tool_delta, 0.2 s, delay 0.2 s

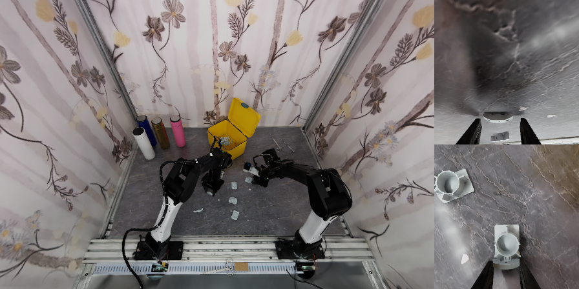R 211 870 461, -40 90 17, 38 0 92, 28. L -28 877 394, -17 94 -30, 87 0 -49, 41. Camera 897, 1 77 63, 100 -1 0

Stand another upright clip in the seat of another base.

R501502504501500501495 L504498505500502499501
